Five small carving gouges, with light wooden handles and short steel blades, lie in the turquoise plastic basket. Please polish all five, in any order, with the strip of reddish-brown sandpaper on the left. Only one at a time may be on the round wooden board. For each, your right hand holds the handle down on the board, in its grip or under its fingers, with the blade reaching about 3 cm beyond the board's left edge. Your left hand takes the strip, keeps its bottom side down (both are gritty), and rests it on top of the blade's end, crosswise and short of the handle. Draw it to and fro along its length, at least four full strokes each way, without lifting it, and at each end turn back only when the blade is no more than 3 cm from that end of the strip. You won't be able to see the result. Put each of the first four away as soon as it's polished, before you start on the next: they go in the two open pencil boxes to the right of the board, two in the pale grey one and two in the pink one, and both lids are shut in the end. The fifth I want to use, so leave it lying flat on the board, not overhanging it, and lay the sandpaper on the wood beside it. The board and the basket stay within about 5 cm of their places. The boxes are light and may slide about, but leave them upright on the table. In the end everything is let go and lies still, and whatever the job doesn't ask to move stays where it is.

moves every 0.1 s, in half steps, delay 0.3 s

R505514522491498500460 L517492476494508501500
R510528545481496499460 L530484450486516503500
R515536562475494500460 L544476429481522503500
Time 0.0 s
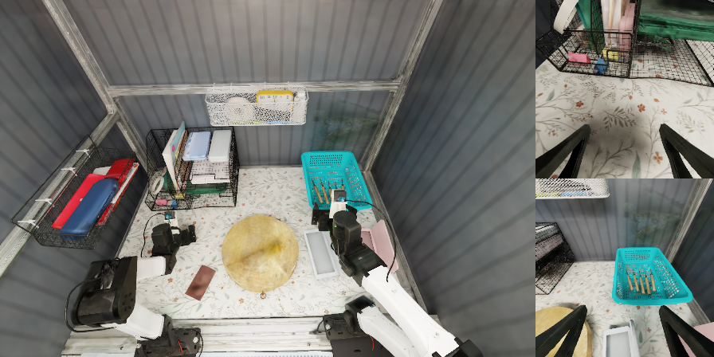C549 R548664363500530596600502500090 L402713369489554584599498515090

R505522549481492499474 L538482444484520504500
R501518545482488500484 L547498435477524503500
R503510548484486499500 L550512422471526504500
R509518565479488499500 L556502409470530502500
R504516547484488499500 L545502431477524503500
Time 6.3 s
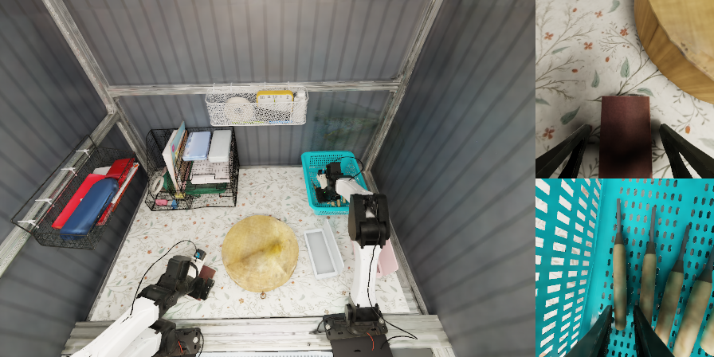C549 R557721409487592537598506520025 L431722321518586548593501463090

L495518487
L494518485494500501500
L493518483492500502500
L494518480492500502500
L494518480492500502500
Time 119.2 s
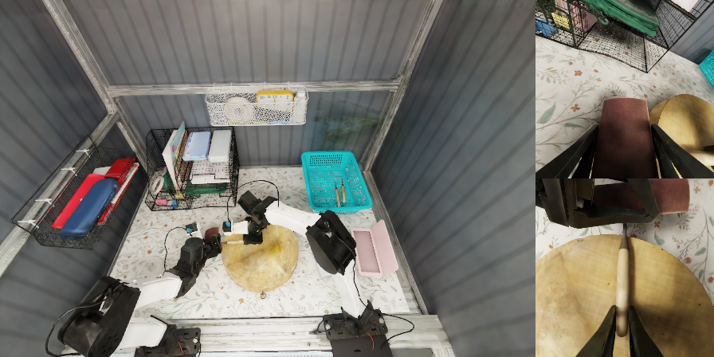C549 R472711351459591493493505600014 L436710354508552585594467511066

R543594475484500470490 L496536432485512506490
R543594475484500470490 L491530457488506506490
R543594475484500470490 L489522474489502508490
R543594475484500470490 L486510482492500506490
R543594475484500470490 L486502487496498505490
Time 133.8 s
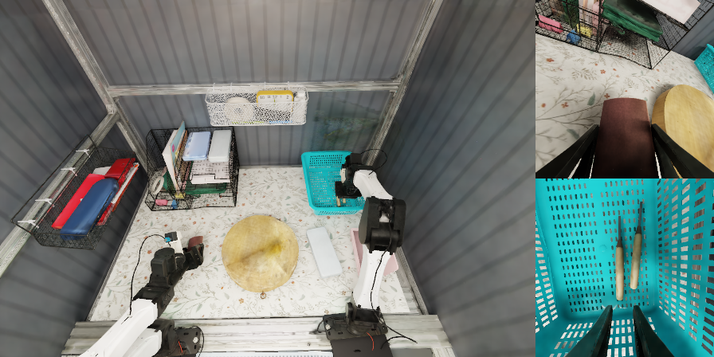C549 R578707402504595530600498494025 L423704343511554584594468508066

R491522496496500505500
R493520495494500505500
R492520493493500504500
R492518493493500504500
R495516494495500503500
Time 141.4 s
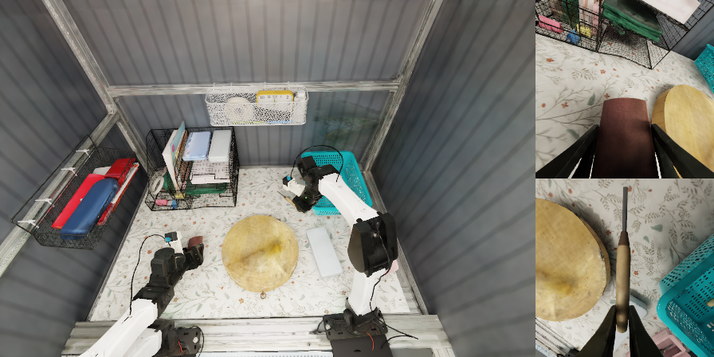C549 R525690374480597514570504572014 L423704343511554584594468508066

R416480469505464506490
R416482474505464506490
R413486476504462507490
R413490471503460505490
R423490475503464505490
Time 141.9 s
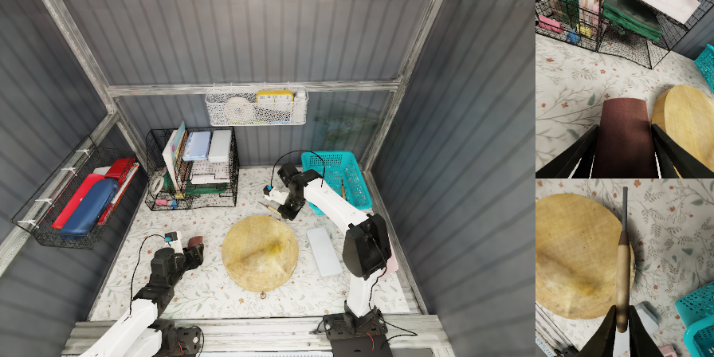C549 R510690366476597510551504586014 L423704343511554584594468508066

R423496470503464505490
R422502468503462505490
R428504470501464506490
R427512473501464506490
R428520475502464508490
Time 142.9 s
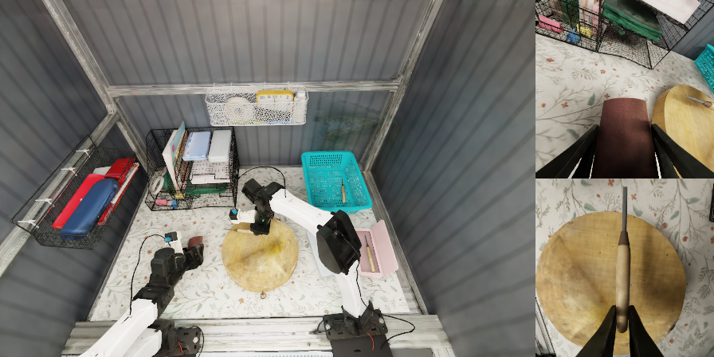C549 R482701354474596496509506599014 L423704343511554584594468508066

R476536497502488508490
R486522498502492508490 L517500502
R487510498501494506490 L533502503
R487496498500496504490 L539500505
R488492499500496504490 L518490509504494500490
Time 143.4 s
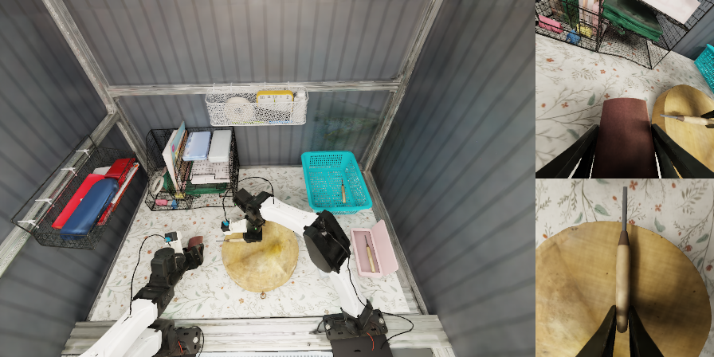C549 R475710351473596494495505600014 L423704343511554584594468508066

R489494497 L507484514508490498490
R491494496 L507480514509490500490
R491492496 L514482513506494499490
R492492497 L511484512506494499490
R493492499 L509484513506494499490
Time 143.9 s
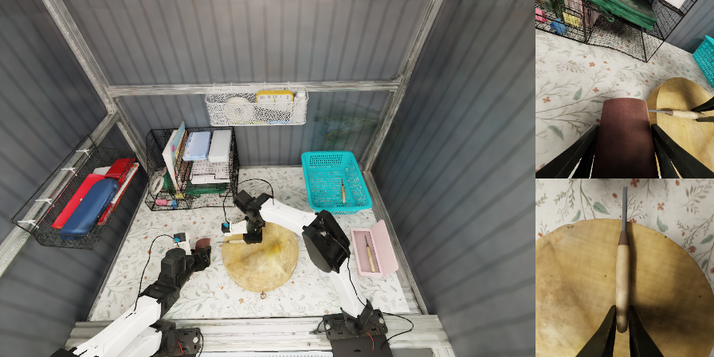C549 R475711352472596494494505600014 L430706342513556582595469506066

R494492501 L511486512506494499490
R498496501 L511486512506494499490
L506484511506494499490
L498486510506494499490
L496486509506494499490
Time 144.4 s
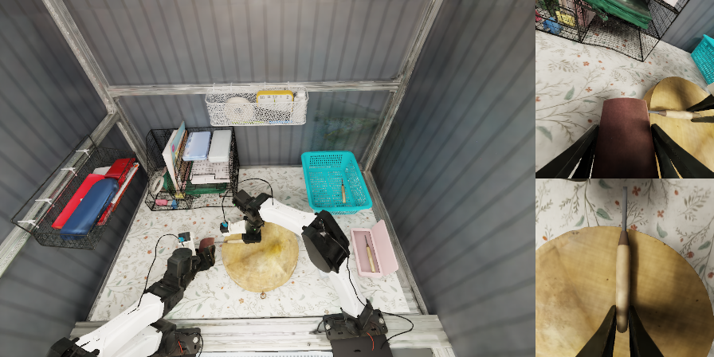C549 R473710351470595493493505600014 L434706343513556582595469506066

L496486509506496499490
L497488508504496500490
L497488508
L497490508
L498494505
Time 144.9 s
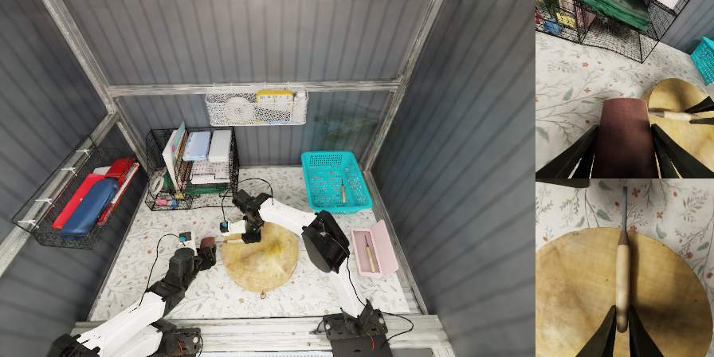C549 R473710352470595493492505600014 L435705343512555583595469507066

hold
hold
hold
hold
R497512499 L500502530497496499490
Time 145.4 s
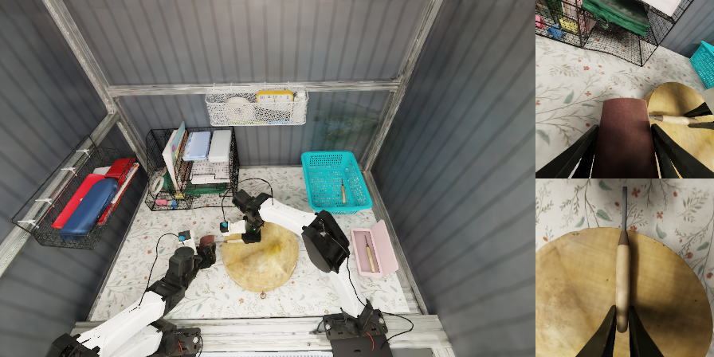C549 R473710352470595493492505600014 L434704344511553584595469508066

R495522498 L499504559496490500490
R493524499 L499498564499490498490
R497526499 L491506570501488497490
R500524500 L486506573505488497490
R500524500 L487506561505490497490
R510538497497502495490 L496520549505494497490
R520554492494502488490 L503530541505498497490
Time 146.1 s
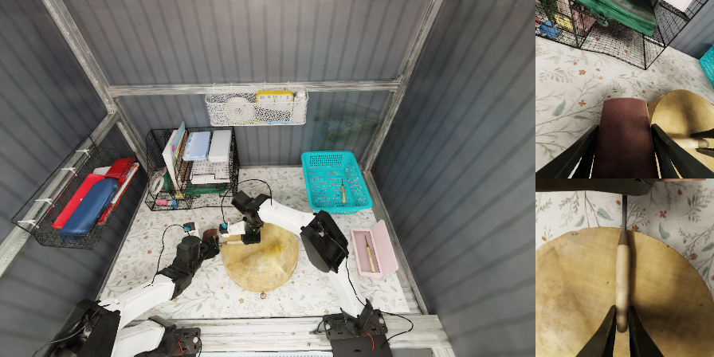C549 R473711351471595493492505600014 L435707354507557582594470513066

R535572484490502481490 L500532543502496499490
R549590477485504472490 L492520540502494499490
R547588478486502473490 L495520491494502501490
R545588479486502473490 L502528447489508501490
R545586479486502473490 L506534420485512501490
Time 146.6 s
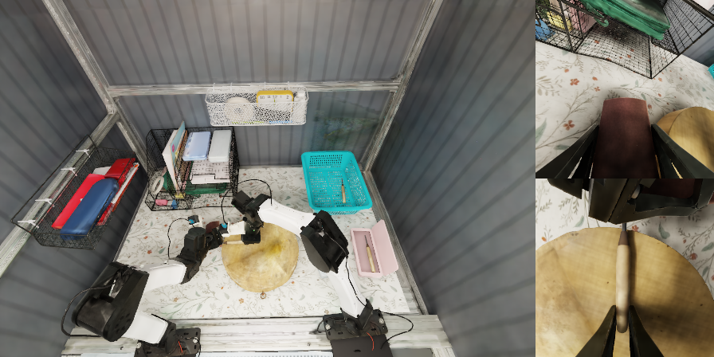C549 R473711351470595493492505600014 L435711365504555583594469516066

R543586479486502473490 L508534399485514501490
R543586479486502473490 L514534389483518502490
R543586479486502473490 L511538400481518503490
R543586479486502473490 L503540399480518506490
R543586479486502473490 L499540394482518505490
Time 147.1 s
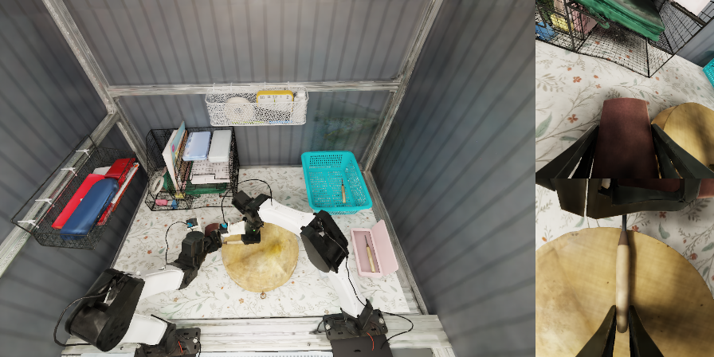C549 R473712351470595492492505600014 L436710359507553584594468513066

R543586479486502473490 L499540403482516505490
R543586479486502473490 L497532456487506505490
R545586479486502473490 L495524512491498505490
R543586479486502473490 L492524536493494504490
R543586479486502473490 L494518548495492503490
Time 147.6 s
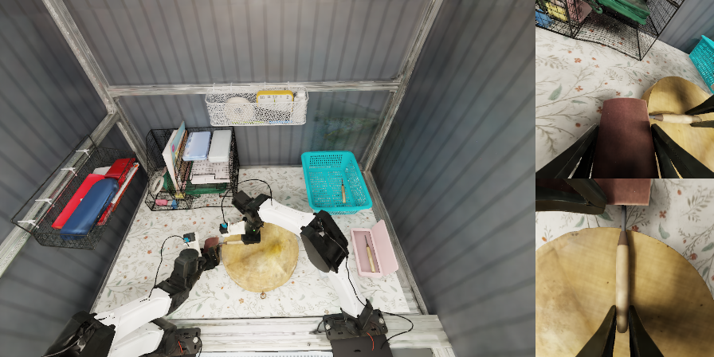C549 R472711351470595493492505600014 L437709344515554583594467505066

R545586479486502473490 L492522545495492503490
R543586478488502472490 L491522548494494501490
R543586479488502472490 L488522547492494502490
R543586479488502472490 L486524546491494500490
R543586479489500474490 L486524546492494502490
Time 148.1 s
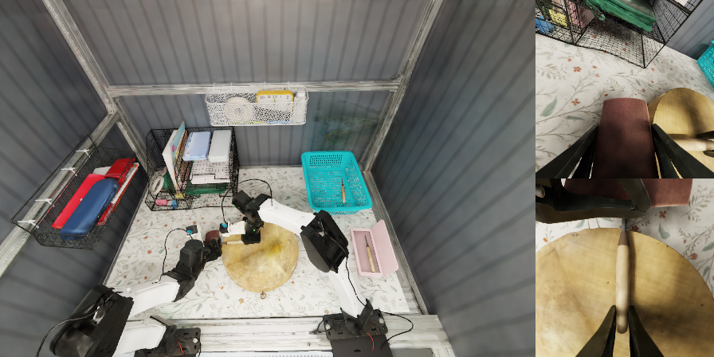C549 R472711351470595492493506600014 L437710354508554584594468511066

R543586479489500474490 L483524550494492501490
R543586479488500472490 L494526501489500501490
R543586479490500472490 L504530451487508500490
R543586479490500472490 L509532418485514501490
R543586479490500472490 L510534398483516502490
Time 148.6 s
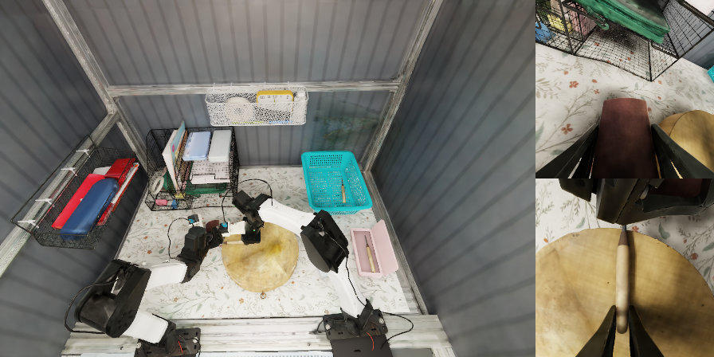C549 R472711351470595492493507600014 L435711366504554584593468517066

R543586479490500472490 L514534389483520502490
R543586479490500472490 L510536402482516505490
R543586479490500472490 L503538399482516505490
R543586479490500472490 L500540396482518505490
R543586479490500472490 L496540405482516505490
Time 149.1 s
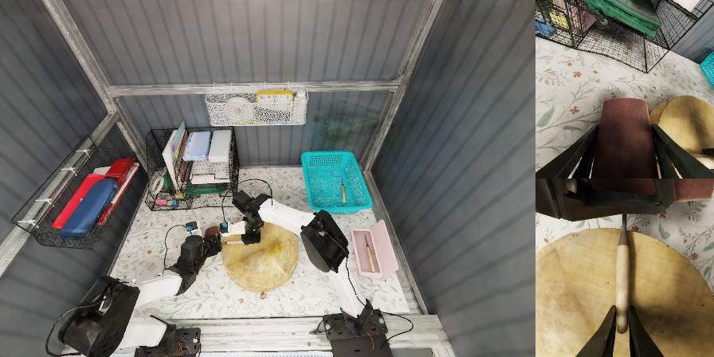C549 R472711351470595492493507600014 L436710355509554584594467511066

R543586479490500472490 L495532460487506505490
R543586479490500472490 L497524511491498505490
R543586479490500472490 L494524537494494505490
R543586479490500472490 L494516548496492502490
R543586479490500472490 L491522543492494502490
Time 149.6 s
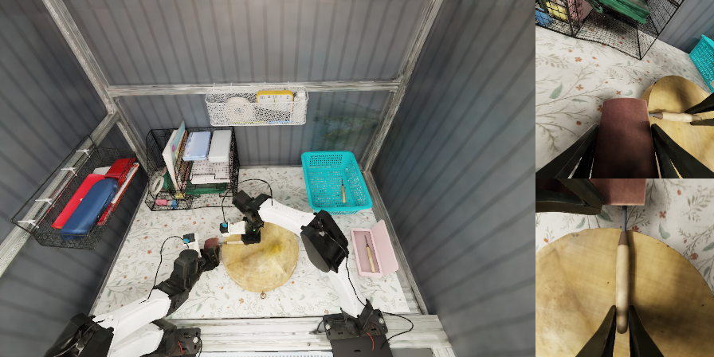C549 R472711351470595492493507600014 L437710345514554583594467506066

R543586479490500472490 L489524544492494502490
R543586479490500472490 L488524547492494502490
R543586479491500473490 L488524547492494502490
R543586479491500473490 L487524548492494502490
R543586479491500473490 L482526548492494502490
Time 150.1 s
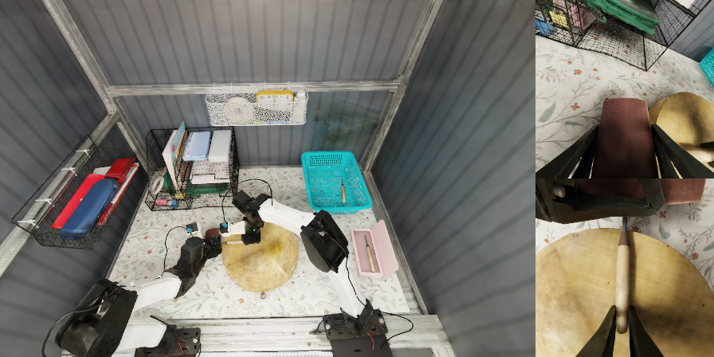C549 R472711351469595491493507600014 L436710357507554584594468512066

R544586481490500472490 L493528499489502501490
R543586479490500472490 L504530451485510501490
R543586479490500472490 L510532420485514501490
R543586479490500472490 L511532397483516502490
R543586479490500472490 L513534387484520504490
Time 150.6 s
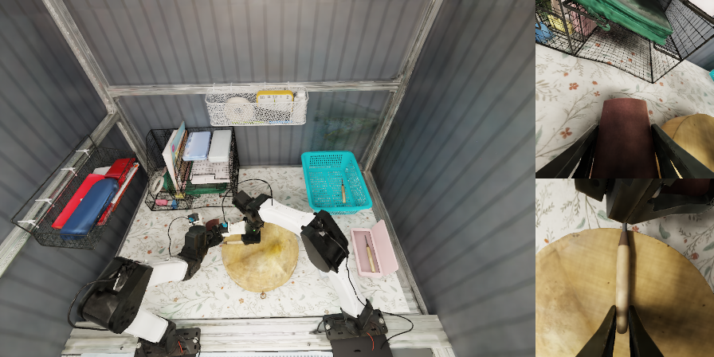C549 R472712351469595491493507600014 L435712366503554584593468517066

R543586479490500472490 L509536401482516505490
R543586479490500472490 L503538399482516505490
R543586479490500472490 L501538398482518505490
R543586479490500472490 L498540406482516505490
R543586479490500472490 L495532460487506505490
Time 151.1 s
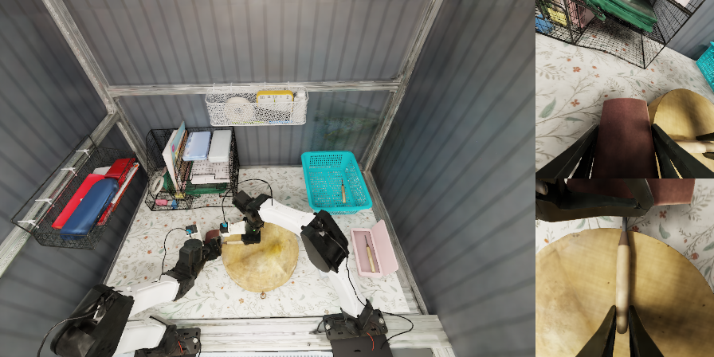C549 R472712351469595491493507600014 L437710352510554584594467510066

R543586479490500472490 L494528510492498506490
R543586479490500472490 L492526536494494505490
R543586479490500472490 L493520547495494503490
R544586481490500472490 L491524543492494502490
R544586481490500472490 L492524545492494502490
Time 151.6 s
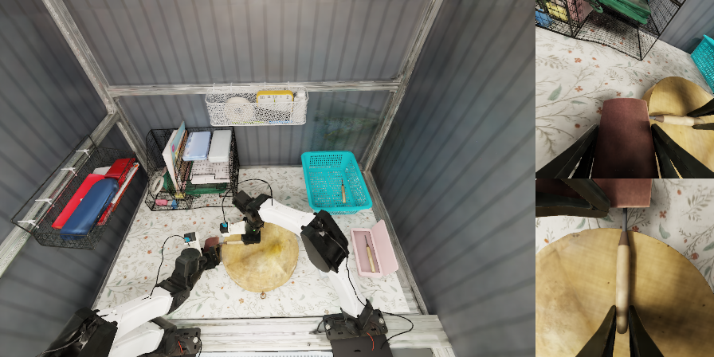C549 R472712351469595491493507600014 L437710347512554583594467507066

R544586481491500473490 L490524546492494502490
R544586481491498473490 L488526547492494502490
R544586481491498473490 L484528547492494502490
R544586481491498473490 L482526548492494502490
R544586481491498473490 L492528497488502502490
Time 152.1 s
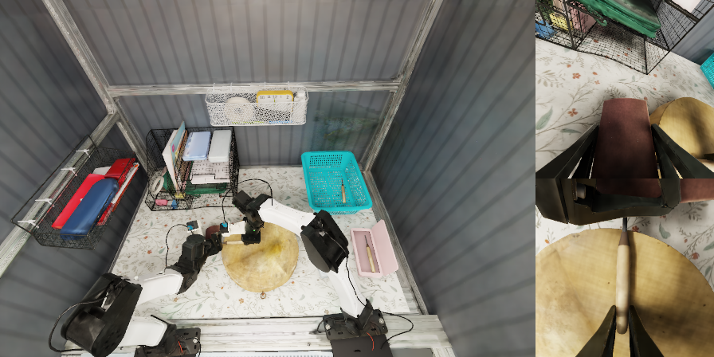C549 R472712351469595491494507600014 L436710359506553585594468514066

R544586481491498473490 L504530448485510501490
R544586481491498471490 L511532417483514502490
R544586481491498471490 L511534395481518503490
R544584481492498472490 L514534389482520505490
R544586481492498472490 L508536403482516505490
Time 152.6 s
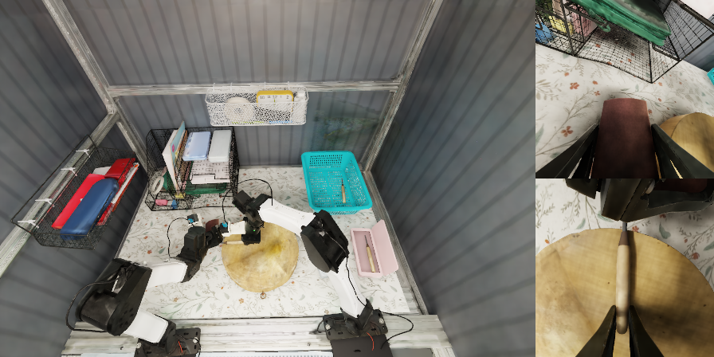C549 R472712351469595491494507600014 L435711364504554584593467516066

R544586481491498471490 L504538401482516505490
R544586481491498471490 L500538396482518505490
R544584481492498472490 L497540404482516505490
R544586481491498471490 L495534460488506506490
R544586481491498471490 L494530510492498506490
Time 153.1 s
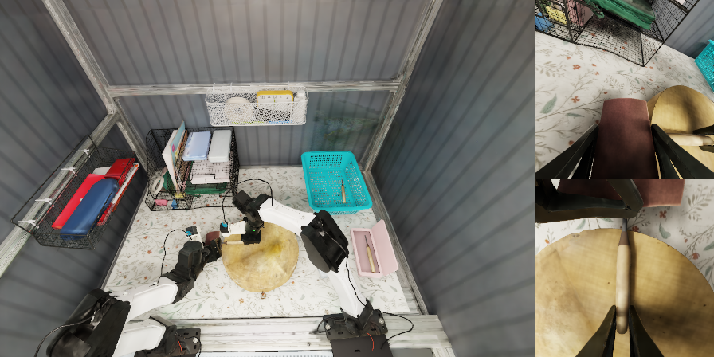C549 R472712351469595491494507600014 L437710350512554583594467508066

R544586481491498471490 L492526536494494505490
R544586481491498471490 L493518547495494503490
R544586481492498472490 L491524543492494502490
R544586481491498471490 L492524545492494502490
R544586481491498471490 L490524546492494502490
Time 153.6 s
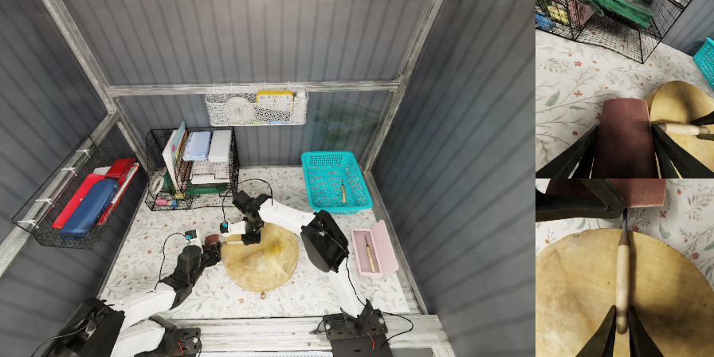C549 R472712351469595491494507600014 L437710349511554584594468509066

R544586481492498472490 L488526547492494502490
R544584481492498472490 L486528546492494502490
R544586481492498472490 L482528548491494500490
R544586481491498471490 L492530497488502502490
R544584481492498472490 L503530449485510501490
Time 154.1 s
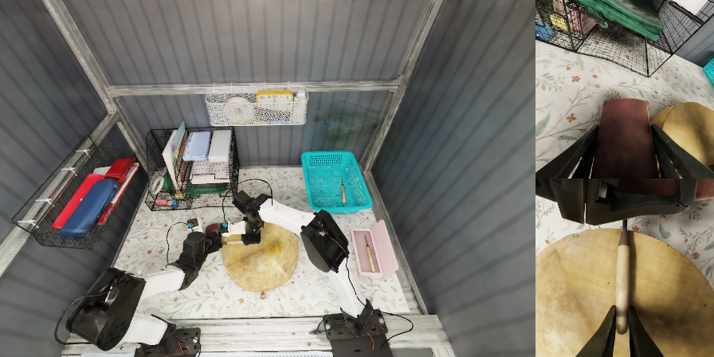C549 R472712351469595491494508600014 L436711362505553585594468515066

R544584481492498472490 L511532417483514502490
R544586481491498471490 L511532397481518503490
R544584481492498472490 L514534389482520505490
R544584481492498472490 L509536401482516505490
R544586481492498472490 L504538403482516505490
